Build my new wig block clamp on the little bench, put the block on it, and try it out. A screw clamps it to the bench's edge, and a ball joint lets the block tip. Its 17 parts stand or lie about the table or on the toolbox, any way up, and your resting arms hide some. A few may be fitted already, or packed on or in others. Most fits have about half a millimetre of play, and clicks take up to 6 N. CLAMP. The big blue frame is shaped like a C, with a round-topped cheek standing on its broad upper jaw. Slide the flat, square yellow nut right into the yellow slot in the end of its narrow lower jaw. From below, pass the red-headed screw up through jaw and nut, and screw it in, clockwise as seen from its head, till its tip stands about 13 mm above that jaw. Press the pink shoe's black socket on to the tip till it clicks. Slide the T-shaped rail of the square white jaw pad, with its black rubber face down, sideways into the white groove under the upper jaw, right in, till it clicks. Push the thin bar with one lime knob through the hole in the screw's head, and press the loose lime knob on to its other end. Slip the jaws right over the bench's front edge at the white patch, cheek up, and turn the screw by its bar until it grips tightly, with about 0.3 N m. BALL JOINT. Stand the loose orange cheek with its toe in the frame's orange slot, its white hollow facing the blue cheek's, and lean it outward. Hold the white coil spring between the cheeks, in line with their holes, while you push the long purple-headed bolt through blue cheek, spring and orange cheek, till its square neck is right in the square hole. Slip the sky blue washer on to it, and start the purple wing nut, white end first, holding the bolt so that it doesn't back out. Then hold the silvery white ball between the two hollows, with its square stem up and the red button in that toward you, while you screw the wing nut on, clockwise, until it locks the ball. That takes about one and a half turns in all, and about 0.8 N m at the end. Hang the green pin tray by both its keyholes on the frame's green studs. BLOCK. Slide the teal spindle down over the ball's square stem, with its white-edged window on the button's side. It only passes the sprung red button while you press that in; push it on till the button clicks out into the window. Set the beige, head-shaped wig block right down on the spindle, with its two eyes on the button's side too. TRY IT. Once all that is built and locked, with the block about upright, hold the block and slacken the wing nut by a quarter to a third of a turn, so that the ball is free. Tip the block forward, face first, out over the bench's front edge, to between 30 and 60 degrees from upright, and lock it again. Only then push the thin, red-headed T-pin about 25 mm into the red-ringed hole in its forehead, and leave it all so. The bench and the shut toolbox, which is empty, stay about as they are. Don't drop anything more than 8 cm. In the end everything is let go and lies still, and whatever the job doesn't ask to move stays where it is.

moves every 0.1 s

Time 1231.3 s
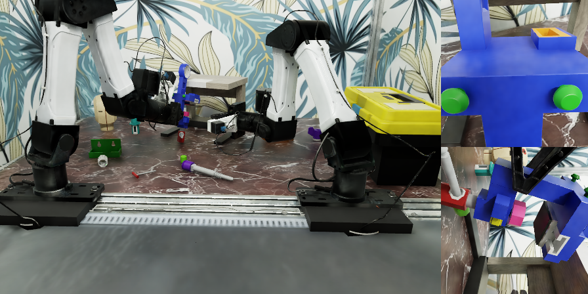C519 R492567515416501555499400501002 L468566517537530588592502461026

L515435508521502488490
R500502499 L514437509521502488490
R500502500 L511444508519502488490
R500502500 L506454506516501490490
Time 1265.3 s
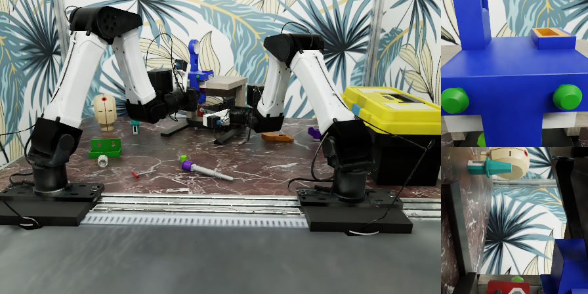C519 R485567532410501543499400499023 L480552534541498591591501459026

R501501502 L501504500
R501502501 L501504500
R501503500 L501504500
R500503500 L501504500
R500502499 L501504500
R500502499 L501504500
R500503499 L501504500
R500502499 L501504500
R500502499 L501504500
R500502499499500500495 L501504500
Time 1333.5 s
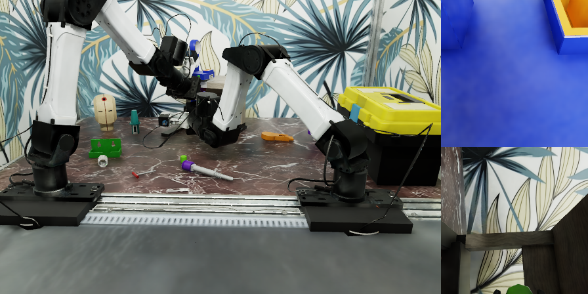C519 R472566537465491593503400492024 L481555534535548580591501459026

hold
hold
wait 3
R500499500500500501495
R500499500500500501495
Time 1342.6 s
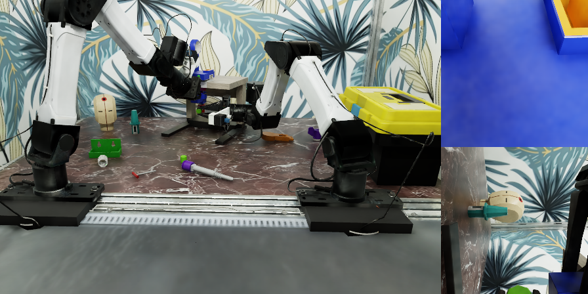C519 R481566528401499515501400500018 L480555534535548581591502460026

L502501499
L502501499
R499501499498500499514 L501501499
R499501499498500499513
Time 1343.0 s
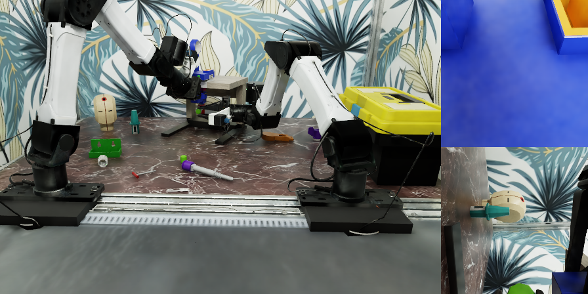C519 R481567528401500514500400503026 L480555534535548581591502460026

R499500499500500500508 L502501499
R499496499 L502501499
R499494499503500501500 L502501499
R500495499503500501500 L502501499
R498493503506508502500 L502501499
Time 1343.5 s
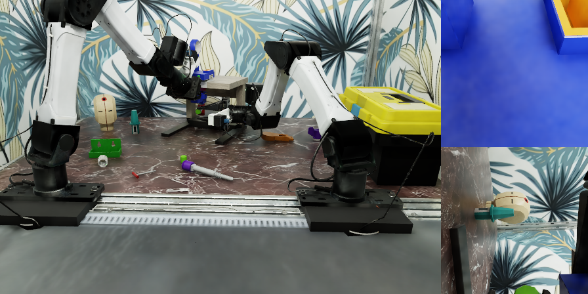C519 R480568528401501515500400504030 L480555534535548581591502460026

R496491506509516503500 L502501499
R497491505508521504500 L502501499
R500488506507524504500
R504487506505525505500
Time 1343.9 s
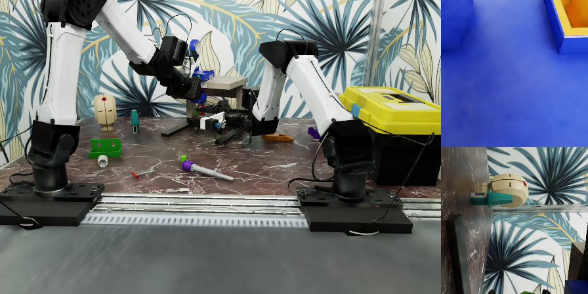C519 R479569528405498531502400500030 L480555534535548581591502460026

R506487507504526505500 L502501499
R508486508504526505500 L502501499
R509486508504526505500 L502501499
R510486507504527505500 L502501499
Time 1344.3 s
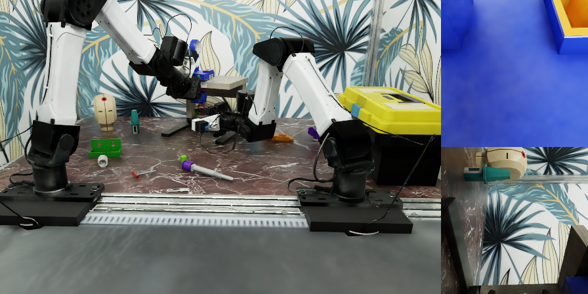C519 R479569528413496549503400498030 L480555534535548581591502460026

R511487507504527506500 L502501499
R512487506504528506500 L502501499
R513487506504528505500
R513488505503528504500 L502501499
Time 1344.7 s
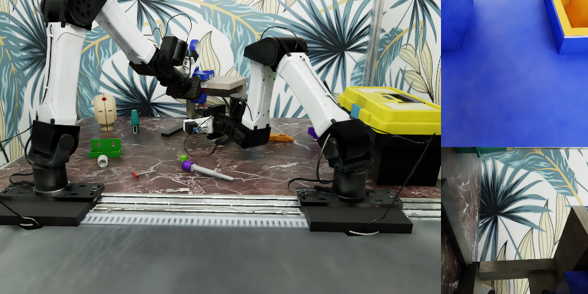C519 R479569528429494570504400495030 L480555534535548581591502460026

R514489504503528504500
R515489503502528503500 L501501499
R515490502502528503500 L502501499
R515490501502528503500 L502501499
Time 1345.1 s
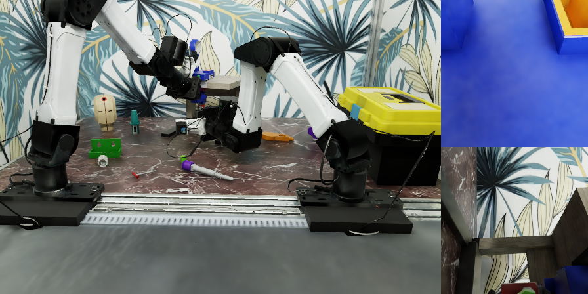C519 R479569527445493583504400494030 L480555534535548581591502460026

R514491500502528502500 L502501499
R513491499502526502500
R511491499502524502500 L502501499
R510490501503520503500
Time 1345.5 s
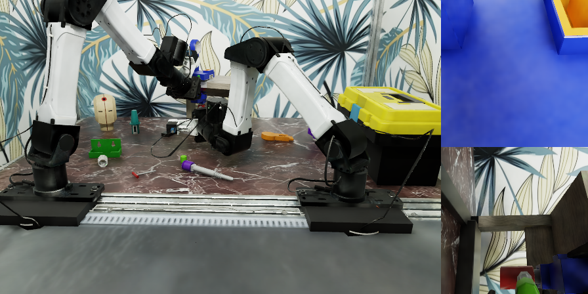C519 R479568525466493594502400493030 L480555534535548581591502460026

R510491504503515503500
R510495505502510502500 L502501499
R509498504501506501500
R507499503501504501500 L501501499
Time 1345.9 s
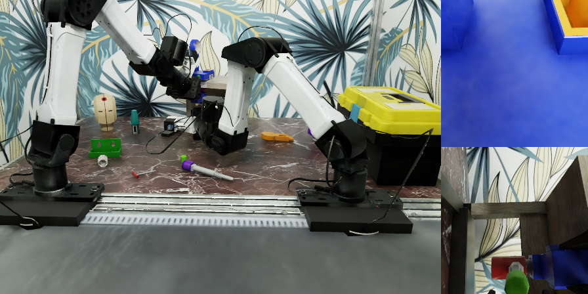C519 R481567525474492596502400492030 L480555534535548581591502460026

R505499503501503501500 L502501499
R503499502 L502501499
R502499502 L502501499
L502501499
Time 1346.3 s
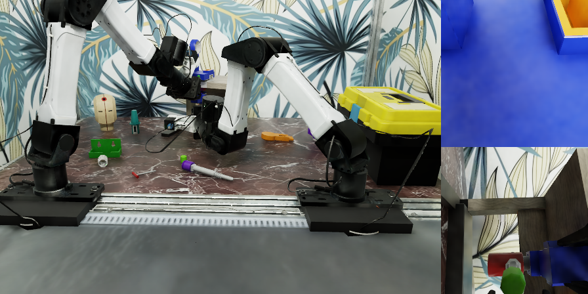C519 R481566526476491597502400491030 L480555534535548581591502460026

hold
R501502500 L502501499
L502501499
L502501499
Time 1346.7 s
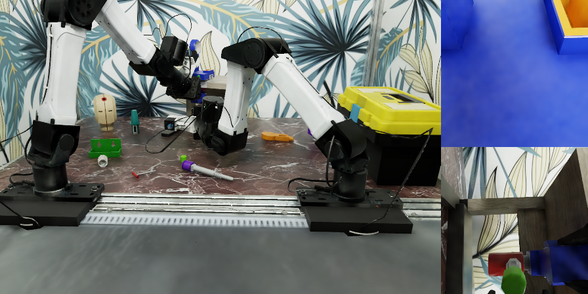C519 R481566526476490597503400491030 L480555534535548581591502460026

L502501499
R500502505 L502501499
R499503508 L502501499
R499502508
R500502509 L502501499
R499502509 L502501499
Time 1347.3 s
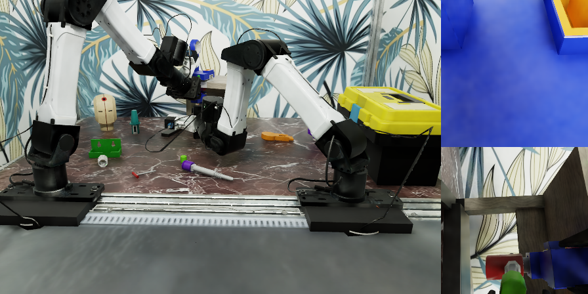C519 R482566528477489597504401490030 L480555534535548581591502460026

R498503509
R497505509498498498500
R497506509498498498500 L502501499
R496506509498499498500 L502501499
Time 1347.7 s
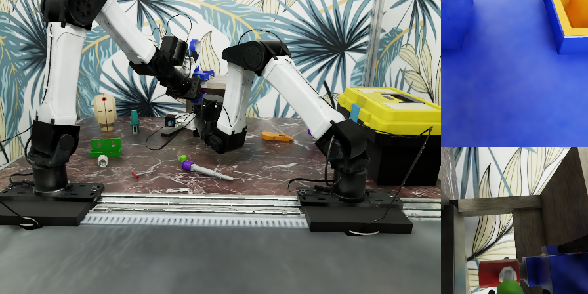C519 R482565530478488597505401488030 L480555534535548581591502460026

R497506506498499498500 L502501499
R497507503497498498500 L502501499
R498507502497498497500 L502501499
R498507502497498497500 L502501499
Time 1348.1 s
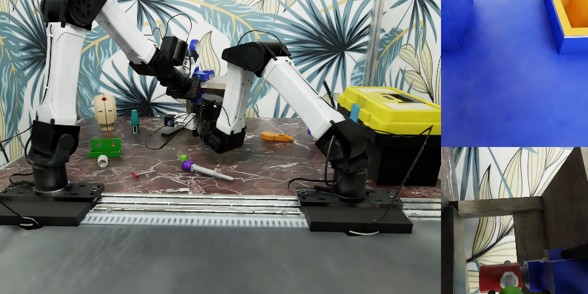C519 R481565531478488597505401488030 L480555534535548581591502460026

R499506502497499498500
R499506501498499498500
R499504501 L502501499
R499502501
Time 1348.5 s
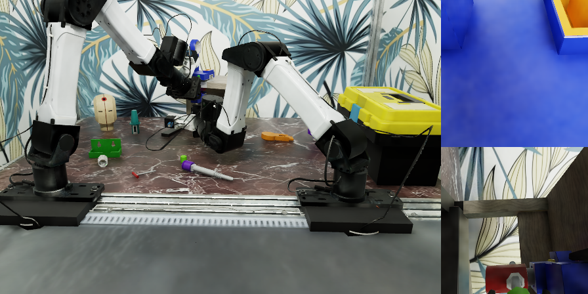C519 R481566532477490597503401490030 L480555534535548581591502460026

L502501499
hold
hold
L502501499
L501501499
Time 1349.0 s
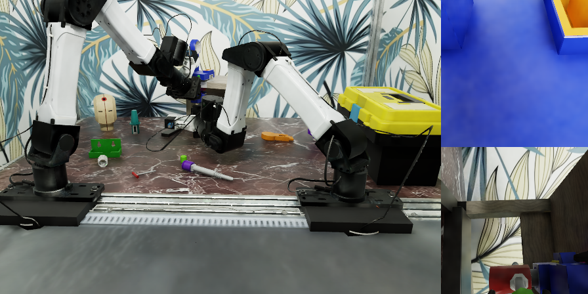C519 R481567532476490597502400491030 L480555534535548581591502460026

R500499500500500501470
R500499500500500501470 L502501499
R500499500500500501484 L502501499
R500499500500500501484
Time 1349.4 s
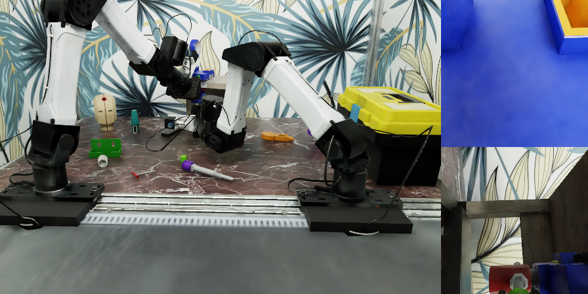C519 R481567532476490597502400491018 L480555534535548581591502460026

R500499500500500501484
L501501499
L502501499
hold
L501501499
hold
L502501499
L502501499
L502501499
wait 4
L502501499
R498498499501495500490
R497497497501491500490 L502501499
R498497497501488500490
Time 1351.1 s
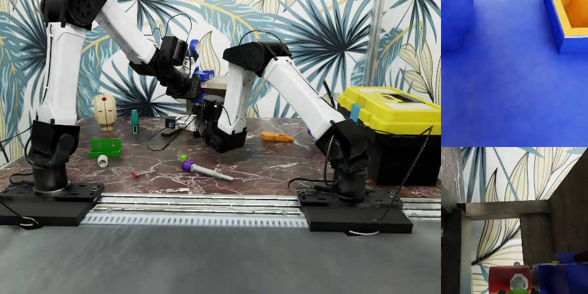C519 R481567532475490596503400491018 L480555534535548581591502460026

R498498496501487499490 L501501499
R498498496501486499490 L502501499
R498497496500486499490 L502501499
R498498495499486499490 L502501499
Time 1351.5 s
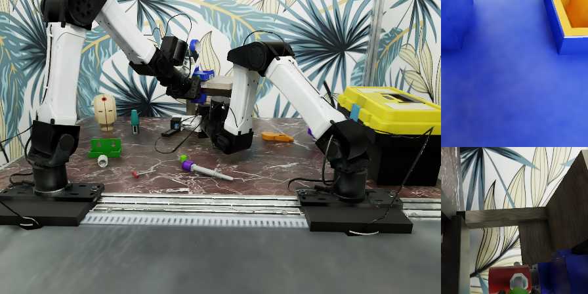C519 R482567532464488593505401489017 L480555534535548581591502460026

R498498496499487498490 L502501499
R497498496499487498490
R498498496499487498490 L502501499
R498498496499487498490
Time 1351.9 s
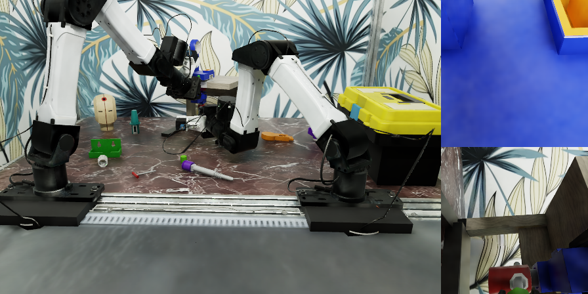C519 R483567532455488589506401490017 L480555534535548581591502460026

R498498496498487498490 L502501499
R497499496498487498490
R498499496498487498490
R498500496497487497490
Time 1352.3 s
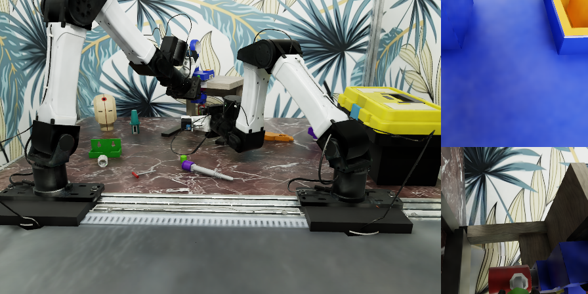C519 R483567532447488584507401490018 L480555534535548581591502460026

R497500496497487497490
R497500497497487497490
R497500497496487497490
R498500497496487497490
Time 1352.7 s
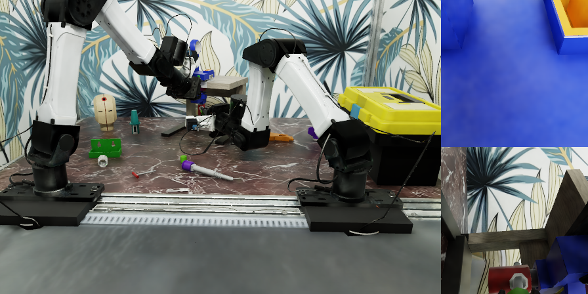C519 R484567532439489578508401492018 L480555534535548581591502460026

R497500497496487496490 L502501499
R497501497496487496490
R497501497496488496490
R497501497496488497490
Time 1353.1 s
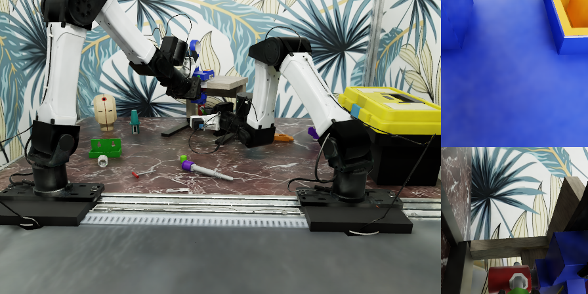C519 R485567532431491572507400493018 L480556534535548581592502460026

R497501497496488497490
R497501497496487497490
R497501497495487497490
R497501498495487497490
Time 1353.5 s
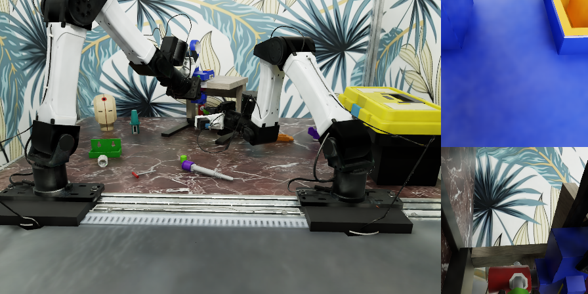C519 R486567532424492565507400495018 L480556534535548581592501460026

R497501498495487496490
R497501498495487496490
R496502498495488496490
R496502498495488497490
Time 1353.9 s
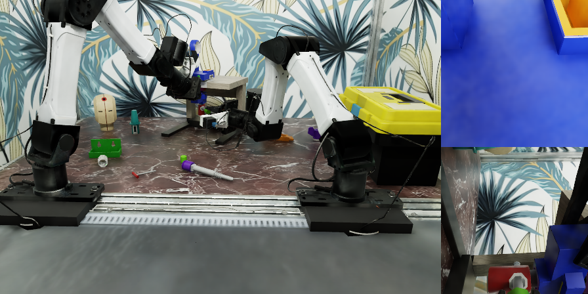C519 R487567532418494556505400496018 L480556534535548581592501460026

R497502498495488497490
R497502498495488497490
R497502498495488497490
R497502498496487497490
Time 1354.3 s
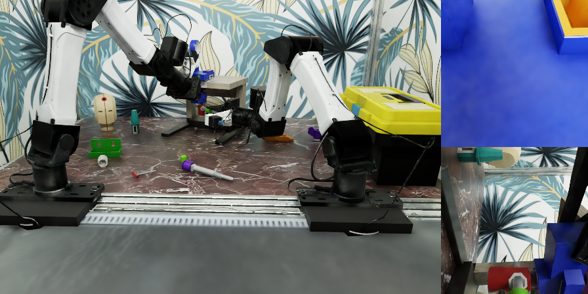C519 R488566533412496547504400499018 L480556534535548581592501460026

R497502498496487497490
R497502498497487498490
R497502498497487498490
R498502499498487499490
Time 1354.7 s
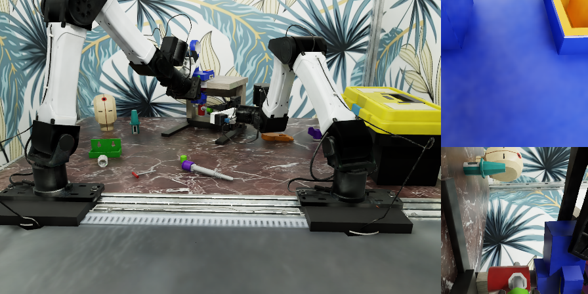C519 R489566533407498537503400502018 L480556534535548581592501460026

R498502498499487499490
R498501500500488499490
R499501501500489499490
R499500503500490500490
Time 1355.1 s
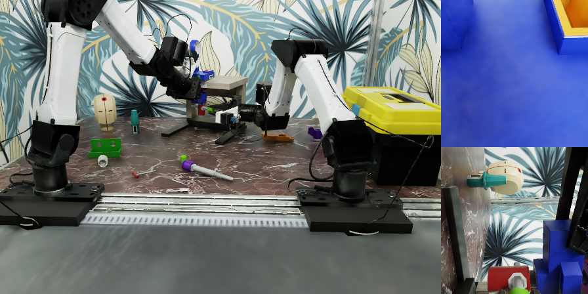C519 R490566534404498526502400502018 L480556534535548581592501460026

R499499504500491500490
R499499504500494500490
R498499503500497500490
R497499502
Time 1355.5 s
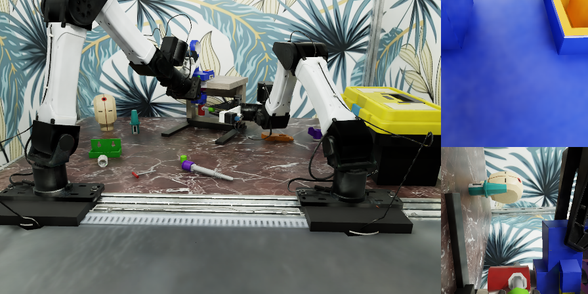C519 R490566534402498520502400502018 L480556534535548581592501460026

R497499502
R497499502
R497499502
R497499502
R497499502
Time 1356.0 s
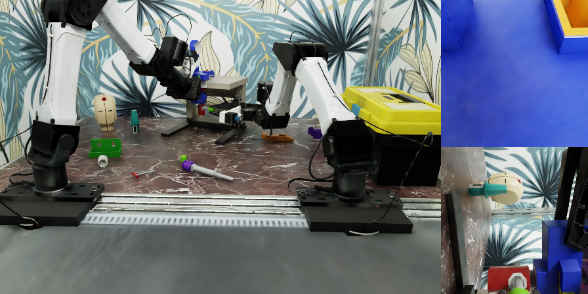C519 R490566534402498519503400502018 L480556534535548581592501460026

R498499502
R498499502
R498499502
R498499502
R498499502
R498499502500501500515
R498499502500501500515
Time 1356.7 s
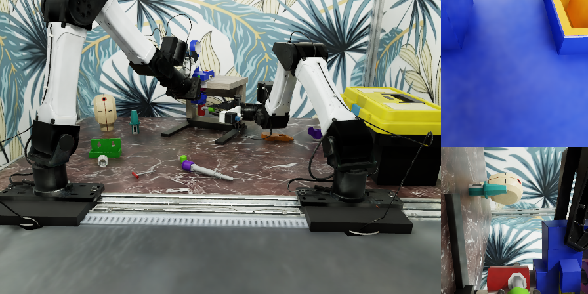C519 R490565535402497520503400501025 L481556534535548581592501460026

R498500502500501500513
R501506497
R503508496497499499500
R503508495497499499500
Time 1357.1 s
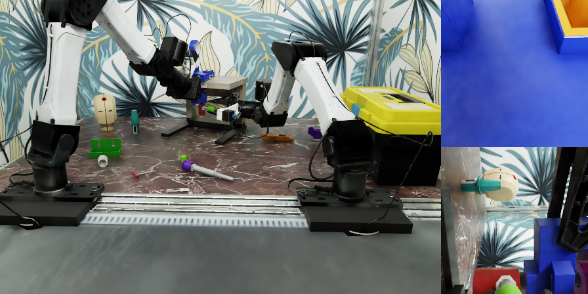C519 R488564536402497521503400500031 L481556534535548580592500460026

R504507494500507500500
R505505493504514501500
R505498496506520501500
R502486501508522502500
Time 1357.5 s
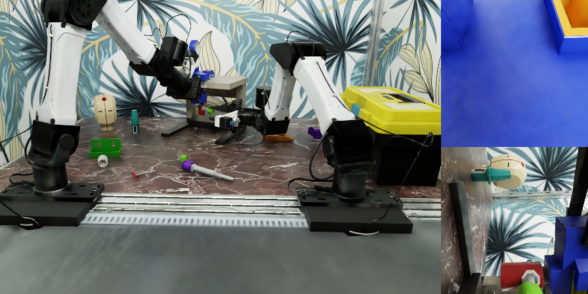C519 R490569534405498531503400501032 L481556534535548580592500460026

R503486502506523502500
R503486503505524502500
R504486504505524502500
R506486504504525502500
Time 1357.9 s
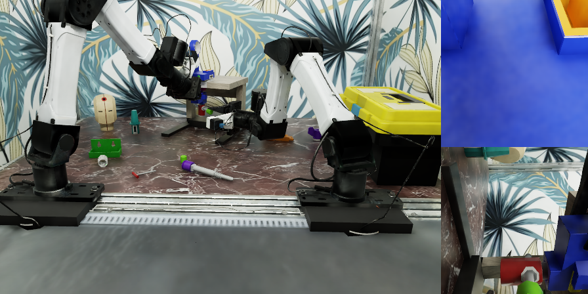C519 R489569533415496553504400499032 L481556534535548580592500460026

R508486505504526502500
R509486505504526502500
R509487504504526502500
R510487504504527502500
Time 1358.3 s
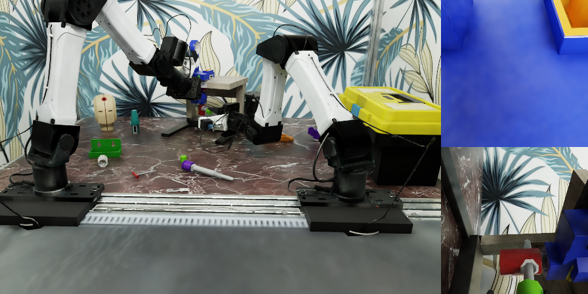C519 R490569533429495571504400498032 L481556534535548580592500460026

R511487503503527502500
R512488502503527502500
R512488501503527502500
R512489500502528501500
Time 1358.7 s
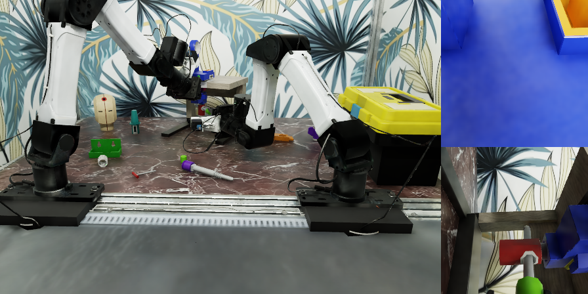C519 R490569532445495584504400496032 L481556534535548580592500460026

R512490499502528501500
R512490498502528501500
R512491497502527501500
R511491497502527501500
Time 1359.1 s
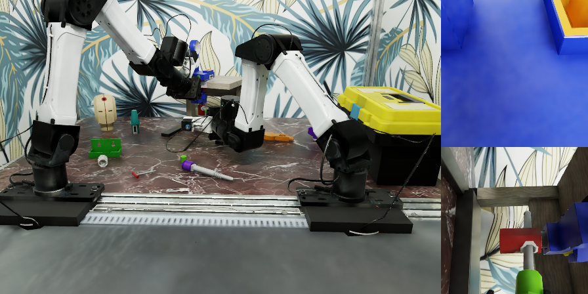C519 R491569530470495595503400496032 L481556534535548580592500460026

R508490498502524501500
R505490499502522501500
R504493499502518500500
R505497500501513500500
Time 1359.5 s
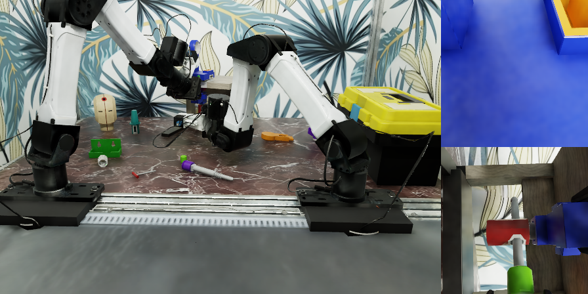C519 R491567529488494599503400494032 L481556534535548580592500460026

R505499501501508499500
R505498502501505499500
R502496502502503500500
R500495502
